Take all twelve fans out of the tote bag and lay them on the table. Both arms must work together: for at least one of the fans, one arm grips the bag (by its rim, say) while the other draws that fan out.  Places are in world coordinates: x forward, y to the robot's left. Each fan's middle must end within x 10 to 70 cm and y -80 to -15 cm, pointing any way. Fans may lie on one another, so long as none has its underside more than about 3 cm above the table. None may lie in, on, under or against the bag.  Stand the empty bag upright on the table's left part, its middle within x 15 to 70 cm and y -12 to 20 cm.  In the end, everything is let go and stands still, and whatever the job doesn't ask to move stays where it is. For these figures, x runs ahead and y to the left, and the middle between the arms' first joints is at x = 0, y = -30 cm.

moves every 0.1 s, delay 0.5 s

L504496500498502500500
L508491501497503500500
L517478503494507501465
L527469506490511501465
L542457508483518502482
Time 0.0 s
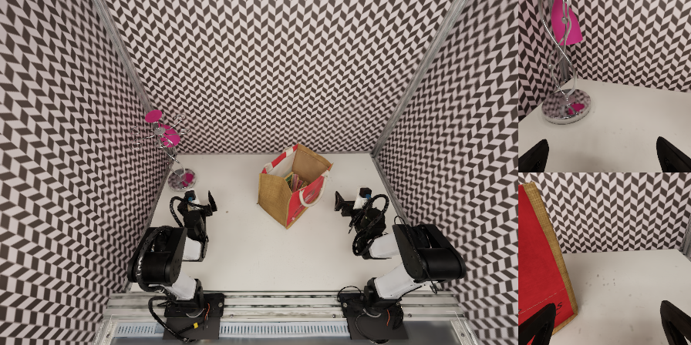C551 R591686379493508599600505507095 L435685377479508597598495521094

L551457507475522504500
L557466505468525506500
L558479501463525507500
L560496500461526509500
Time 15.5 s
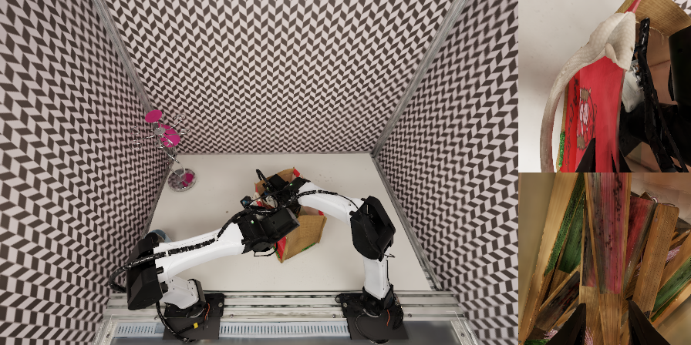C551 R523705358491599511562497578038 L507672343510571570575448541012

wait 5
R499502501
R499506501
R500513501
R501520500
R502523498
R503521498
R502513499
R502507499
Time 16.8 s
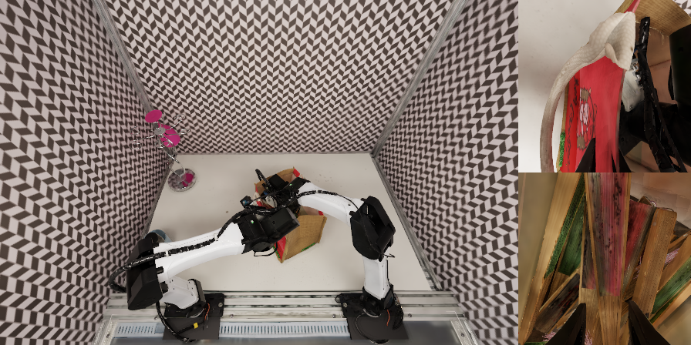C551 R522705358490599512562497578038 L507672343510571570575448541012

R502505499
R503506497
R504506497
R504506496
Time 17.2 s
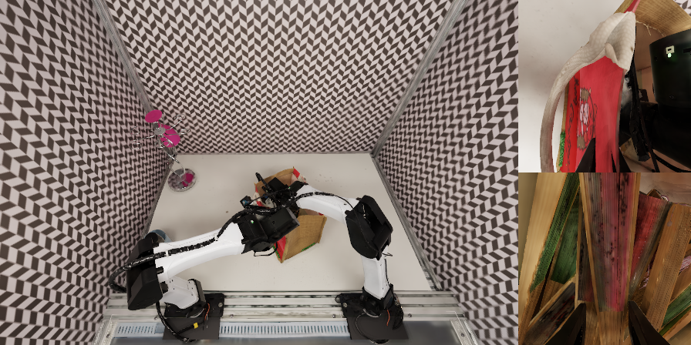C551 R522710358491599511562497578038 L507673343510571570575448541012

R504505496
R504505496
R504504497
R504504496
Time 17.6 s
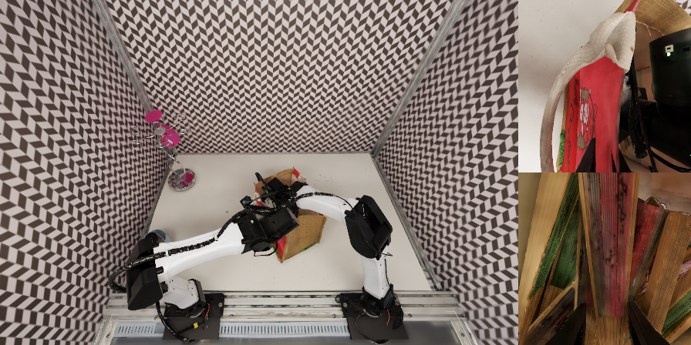C551 R522710359490599513562497578038 L507673343510571570575448541012

R504504496
R504504496
R504504496
R504504496498500498462
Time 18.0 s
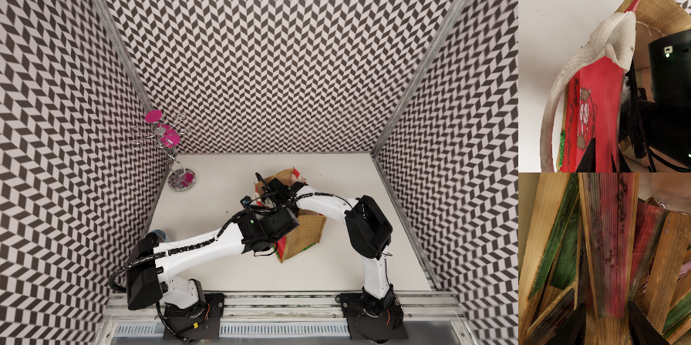C551 R521711359489599513562497578038 L507673343510571570575448542012

R504504497498500498462
R504505496498500498475
R503505496498500498475
R503505495498500498475
R503505495498500498490
R503498496
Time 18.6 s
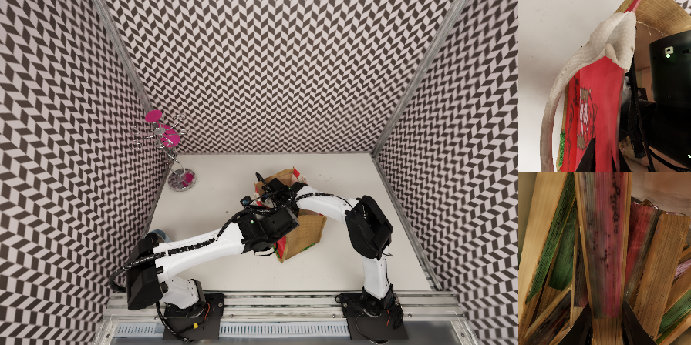C551 R522711359490598514562495578025 L507673343510571570575448542012

R503492495497500498490
R503478495497500498490
R503464496
R501456498
R496452503
R496462503503500503490
R496471503503500503490
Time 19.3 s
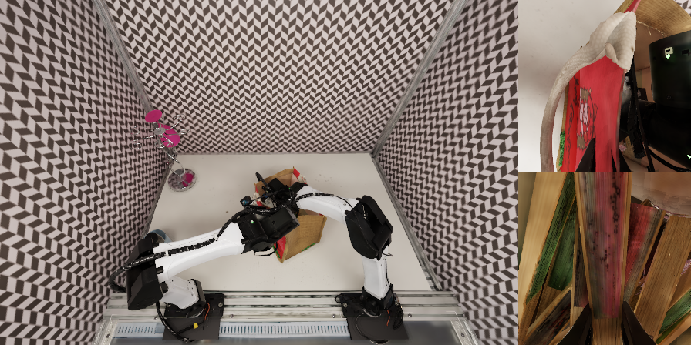C551 R522710358491599513562496578025 L507673343510571570575448542012

R496478503503500504490
R494478505504500505490
R492477507505500505490
R492477507505500506490
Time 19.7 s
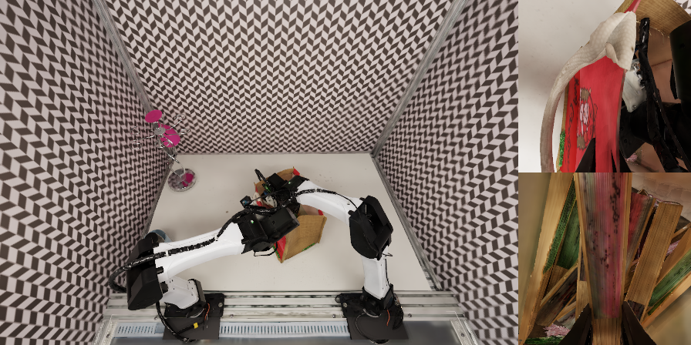C551 R524702357495599509562496578025 L507673343510571570575448542012

R492479507505500506490
R494483505504500505490
R495489504503500503490
R497495502
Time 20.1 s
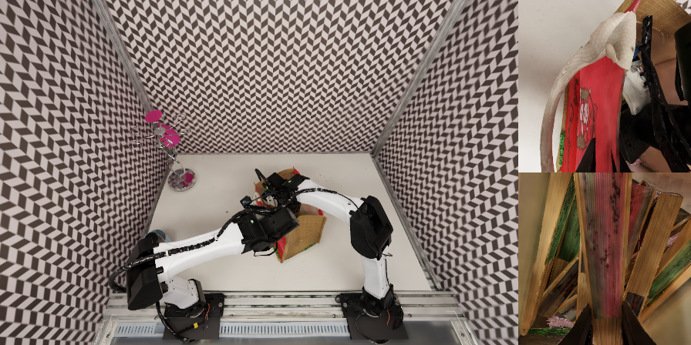C551 R525702356496600507562497578025 L507673343510571570575448542012

hold
hold
hold
hold
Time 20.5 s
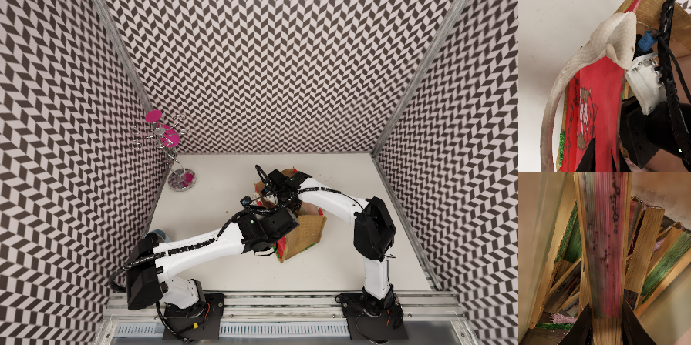C551 R523697358492599511562496578025 L507673343510571570575448542012

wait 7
R500498499500501500490
R501495499500503501490
R502490498500511504490
R504486498501519507490
R506484497501527510490
R506485498502531512490
R503474502505529516490
R500463505508525519490
